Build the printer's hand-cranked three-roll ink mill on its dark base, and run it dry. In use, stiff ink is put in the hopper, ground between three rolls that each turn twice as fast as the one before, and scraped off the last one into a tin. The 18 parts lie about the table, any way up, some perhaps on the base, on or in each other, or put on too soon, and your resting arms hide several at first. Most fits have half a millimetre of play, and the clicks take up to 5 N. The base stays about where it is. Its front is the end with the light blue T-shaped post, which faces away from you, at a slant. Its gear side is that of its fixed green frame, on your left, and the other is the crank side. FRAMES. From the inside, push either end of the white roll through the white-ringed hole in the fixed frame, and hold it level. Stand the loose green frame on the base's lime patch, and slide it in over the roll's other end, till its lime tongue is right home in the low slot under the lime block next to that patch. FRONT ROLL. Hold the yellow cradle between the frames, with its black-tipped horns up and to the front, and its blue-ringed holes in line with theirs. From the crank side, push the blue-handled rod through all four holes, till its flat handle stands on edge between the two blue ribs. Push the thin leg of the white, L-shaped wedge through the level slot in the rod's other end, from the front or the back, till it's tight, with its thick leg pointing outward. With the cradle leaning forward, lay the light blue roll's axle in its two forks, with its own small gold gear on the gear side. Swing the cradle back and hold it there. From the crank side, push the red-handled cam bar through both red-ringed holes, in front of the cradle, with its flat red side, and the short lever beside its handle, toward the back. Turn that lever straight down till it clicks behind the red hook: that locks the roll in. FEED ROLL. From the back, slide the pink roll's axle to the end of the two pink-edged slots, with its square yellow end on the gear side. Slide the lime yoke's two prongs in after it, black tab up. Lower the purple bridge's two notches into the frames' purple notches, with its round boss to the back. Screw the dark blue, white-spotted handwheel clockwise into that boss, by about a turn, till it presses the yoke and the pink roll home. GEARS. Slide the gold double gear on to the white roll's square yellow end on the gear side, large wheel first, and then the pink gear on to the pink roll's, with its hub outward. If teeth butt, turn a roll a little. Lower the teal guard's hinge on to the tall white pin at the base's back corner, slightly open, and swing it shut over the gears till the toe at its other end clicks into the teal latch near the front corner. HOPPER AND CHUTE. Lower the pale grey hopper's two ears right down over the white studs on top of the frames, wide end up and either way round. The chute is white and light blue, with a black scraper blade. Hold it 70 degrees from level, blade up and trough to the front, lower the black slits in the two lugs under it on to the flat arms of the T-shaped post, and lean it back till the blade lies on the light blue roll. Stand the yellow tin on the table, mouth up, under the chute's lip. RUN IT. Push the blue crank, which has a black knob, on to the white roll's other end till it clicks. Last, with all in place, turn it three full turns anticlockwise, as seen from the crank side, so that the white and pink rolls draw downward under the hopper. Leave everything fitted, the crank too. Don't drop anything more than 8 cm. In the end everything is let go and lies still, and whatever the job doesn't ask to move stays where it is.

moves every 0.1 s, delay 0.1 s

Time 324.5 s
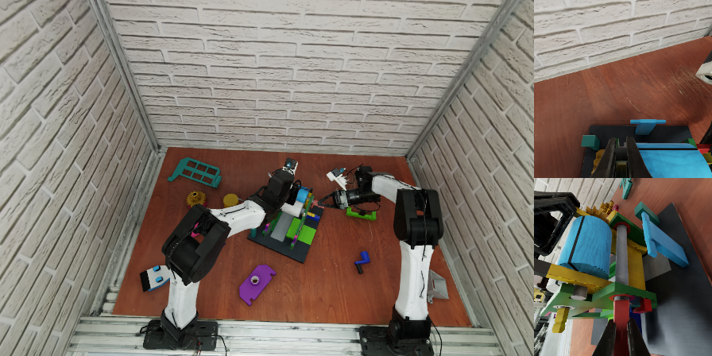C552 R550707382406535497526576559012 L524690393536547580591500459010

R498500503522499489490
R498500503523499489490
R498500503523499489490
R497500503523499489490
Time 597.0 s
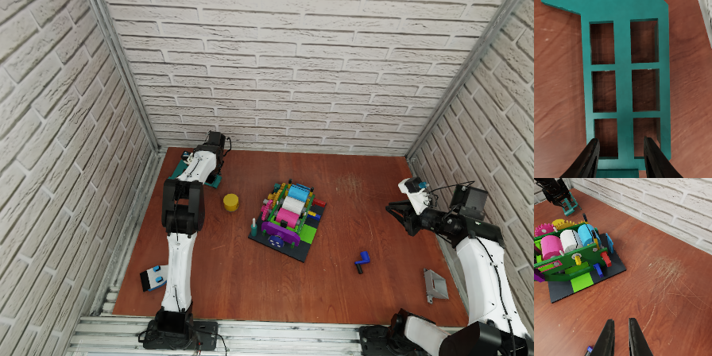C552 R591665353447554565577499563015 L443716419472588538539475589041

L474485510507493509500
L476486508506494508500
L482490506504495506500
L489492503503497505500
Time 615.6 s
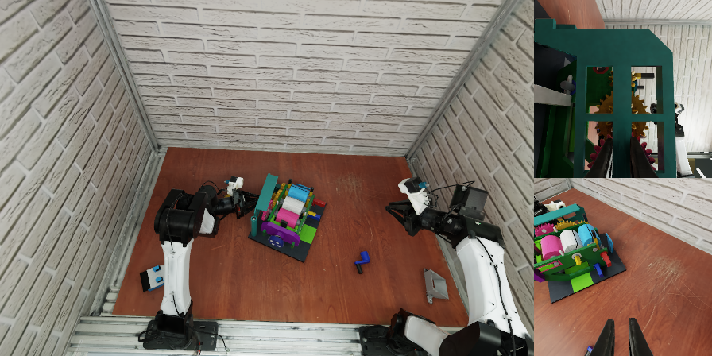C552 R591665353447554565577499563015 L499699379597499523499400500016

L499502501
L503502500501503501490
L505501499501507501490
L507501498501509501490
L508501497500511501490
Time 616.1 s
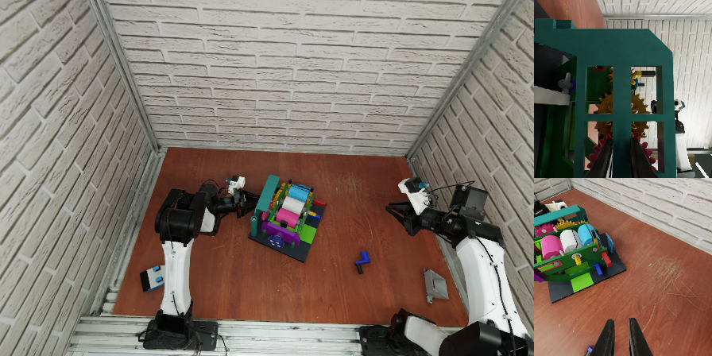C552 R591665353447554565577499563015 L500699378598500519500400500016

L508501497500511501490
L508501497500511501490
L505501498500507500490
L503501499500503500490
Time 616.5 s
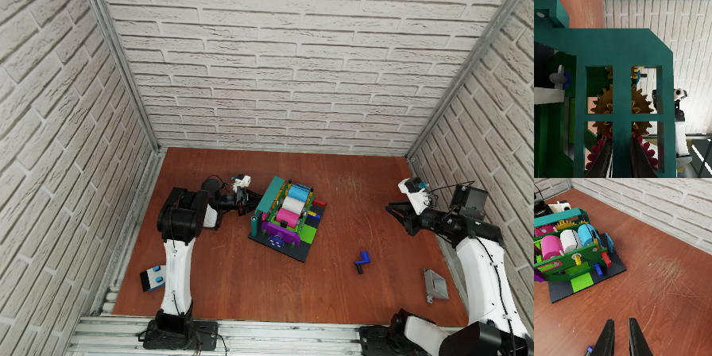C552 R591665353447554565577499563015 L502699378600500507500400500016

L503501499
L503501499
L503501499
L503501499
L503501499
L503501499
L503501499
L503501499
L503501499
L503501499
L503501499
R507505496498501496500 L503501499499501500520
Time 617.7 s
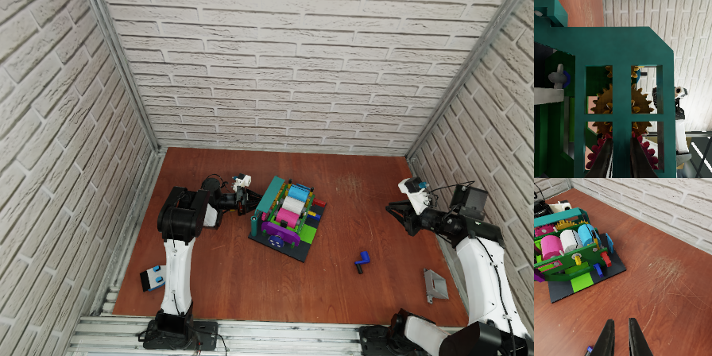C552 R591665353447554565577499563015 L502699378600500506500400499016

R513509492497501492500 L503501499499501500520
R519521489494501485540 L489501499499501500515
R523531489492501480540 L473494499
R524538488489500476540 L464482498
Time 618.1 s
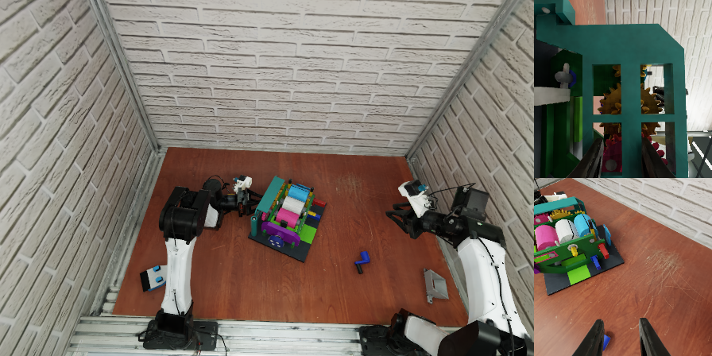C552 R593668352451560564577496563044 L502701377600501505501400499034

R525543486487500474532 L459472496
R519535488489500481523 L473472493
R517532487490499483508 L481462499504501500500
R515529487490498484500 L483456508506499500500
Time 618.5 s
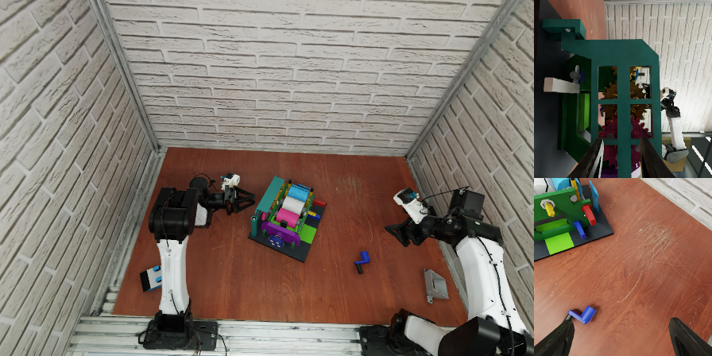C552 R600677349465573559576485563086 L492699379600500508500400499034

R516531486489498483500 L479452515508497501500
R512526488490498487500 L482458514508497501500
R512525487490498487500 L480457515509496501500
R513525485490497487500 L480458517509495502500
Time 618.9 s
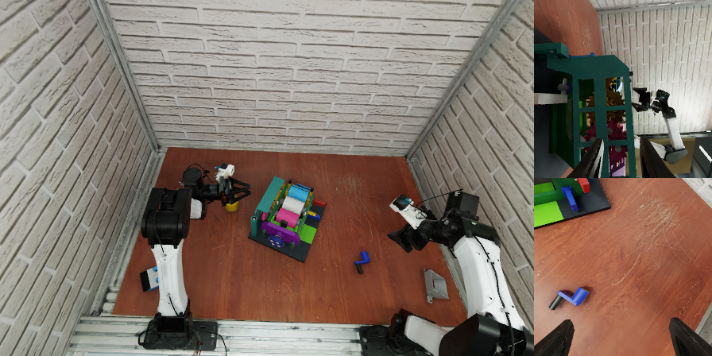C552 R603683347475581553573480565086 L488690384599500511501400493034

R514527483488496485500 L478454521510494502500
R511523485490497489500 L481458516509495502500
R511522485490496488500 L481456514510494502500
R512522483489496487500 L480456514510493503500
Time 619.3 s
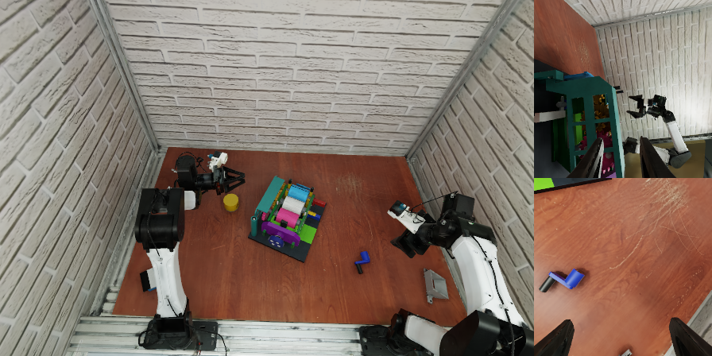C552 R607688344484587547568476569086 L483683390599501516504401484034

R514524481488495486500 L476450517512492503500
R511520484489496489500 L480454513511494503500
R511519483489496488500 L479451510511493503500
R512519482488495487500 L479451507511493504500
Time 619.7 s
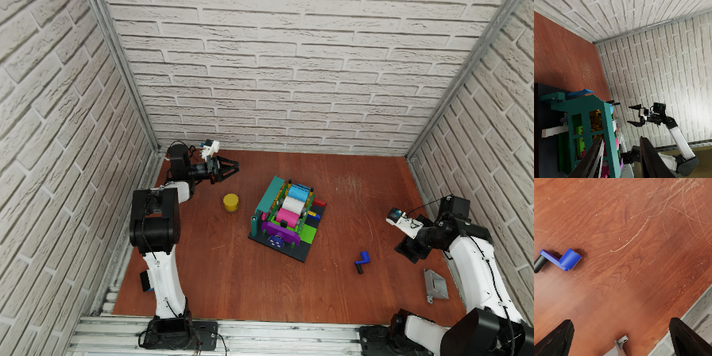C552 R610692341492591540563474573086 L478675396597503523508403475034

R514521479486494486500 L476445509512492505500
R516522476485494485500 L473437506515491506500
R517521475484493484500 L474435502516490508500
R516519476485493485500 L477441497514491507500
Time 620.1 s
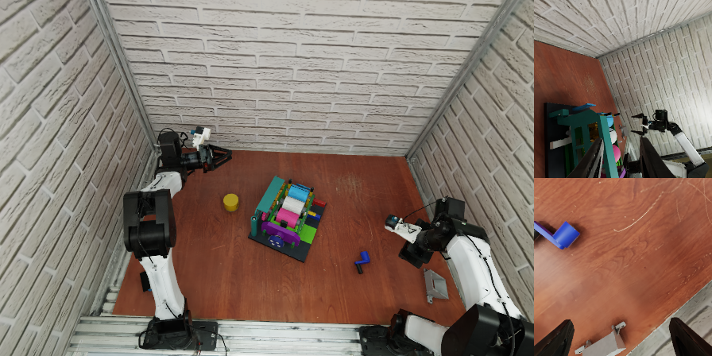C552 R614696337502595531557473578086 L471664401595505531516407466034

R517518474484492484500 L479443492514490509500
R519519472482491483500 L479444488514489511500
R515516475484493486500 L483453487511490510500
R517515474483492485500 L485453482512490512500
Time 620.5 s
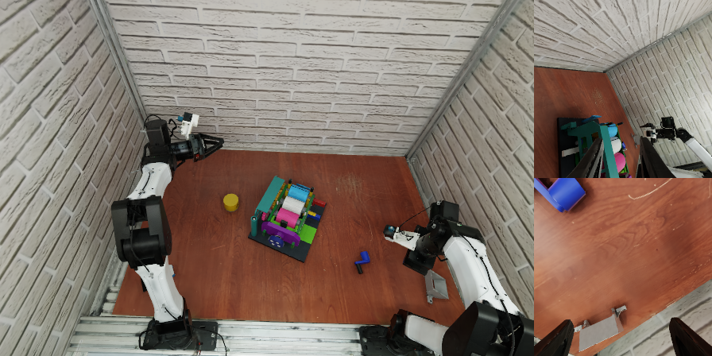C552 R618700332514597521547475584086 L465652402591509540528415456034

R519514472481490484500 L487456476512489514500
R522514469479489482500 L489461470511489518500
R523514468477488481500 L490463465512488520500
R524513468477488481500 L493472460511489522500
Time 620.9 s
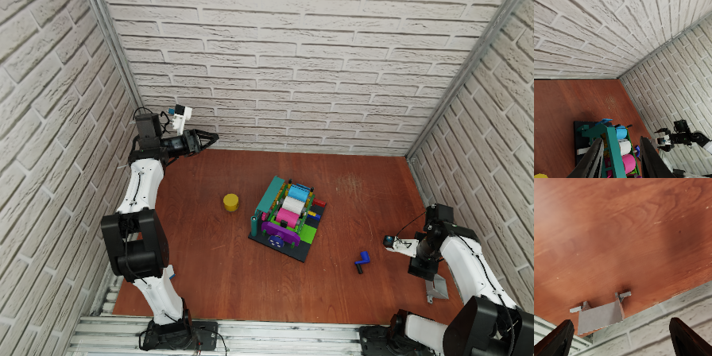C552 R623703327526596510537481591086 L462644397585518550545425451034

R524512469477488482500 L495483458509490523500
R525518473481490485500 L496498456506491524500
R526524478485491488500 L498511456503492525500
R520519484489494492500 L498521455501493525500
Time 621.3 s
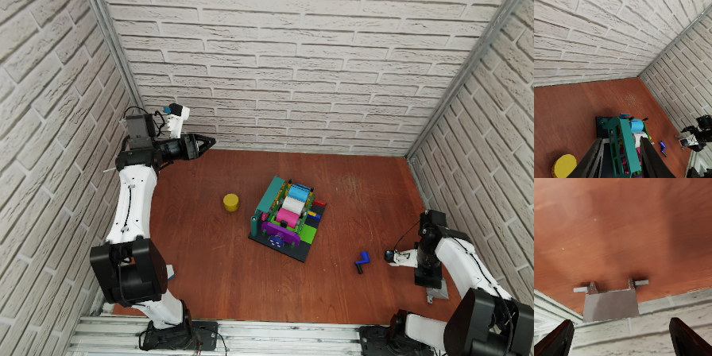C552 R628708320538592497526492596086 L461639386574531560565444448034

R514509490493496494500 L499523454501495525500
R508501496496497495500 L498515465501496518500
R506500495496498496500 L496514466501497518500
R504501492495499497500 L495516466501498519500
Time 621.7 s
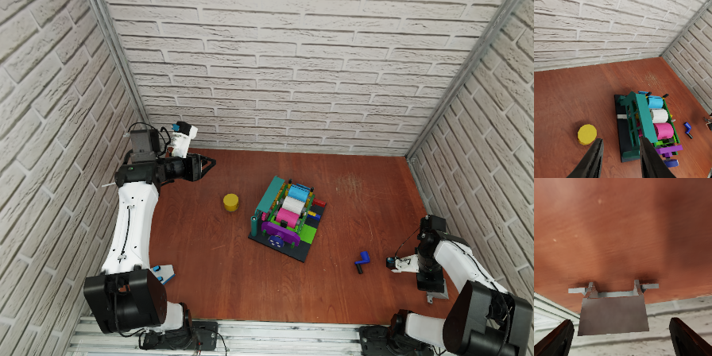C552 R632712319542590495522495597086 L461647375563548562578462450034

R503501491495499498500 L497514468501498515500
R502502491495499499500 L496513465501499516500
R501502493496499499500 L494514464501500517500
R500501494497500500500 L494513468500500514500
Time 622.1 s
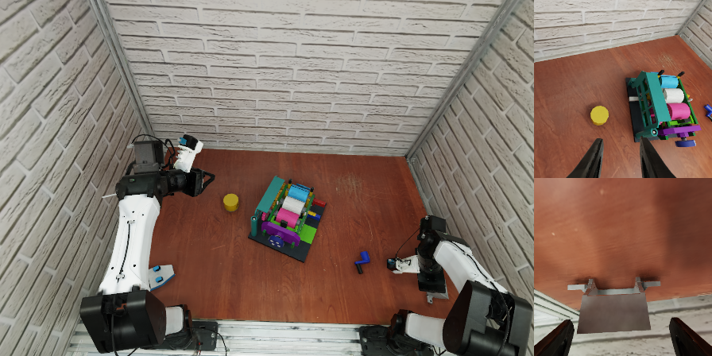C552 R633712318544590494521496598086 L460653368555557561583474450034

R499501496 L494513468500500514500
R499501497 L493512471500500513500
L494512472500500512500
L494509475500500510500
